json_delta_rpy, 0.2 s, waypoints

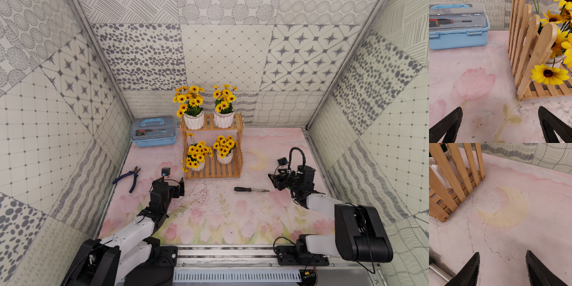R 342 -255 82, 76 35 -55, 43 -90 2, 58. L 298 254 101, 90 -4 -43, -5 -100 0, 94. Camera -108 57 884, 63 -1 -78, 0 -100 0

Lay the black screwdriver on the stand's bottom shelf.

{"right": {"position": {"x": -49.6, "y": 90.2, "z": -10.0}, "rotation": {"roll": -4.1, "pitch": 10.0, "yaw": 46.3}, "grip": 0.51}, "left": {"position": {"x": -40.6, "y": -139.8, "z": 20.0}, "rotation": {"roll": -0.2, "pitch": -5.1, "yaw": -14.7}}}
